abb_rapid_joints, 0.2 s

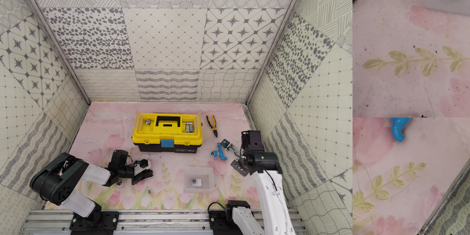R joints -2 50 58 -72 11 -50, 186 -344 196, 42 -20 -89, 60 -68 44, 54. L joints -25 91 16 28 44 37, 204 79 22, 15 -85 -50, -98 -18 0, 19. Camera -140 -52 873, 65 -1 -76, 0 -100 0
T_ROB_R: MoveAbsJ [-2.3,49.9,57.9,-71.8,10.9,-49.8], vmax, fine, tool0;
T_ROB_R: g_MoveTo 54.1;
T_ROB_L: MoveAbsJ [-24.8,90.6,16.4,27.8,44.5,37.3], vmax, fine, tool0;
T_ROB_L: g_MoveTo 19.1;

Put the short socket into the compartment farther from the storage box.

T_ROB_R: g_MoveTo 53.5;
T_ROB_L: MoveAbsJ [-24.5,86.4,17.4,22.2,44.5,37.7], vmax, fine, tool0;
T_ROB_L: g_MoveTo 0.0;
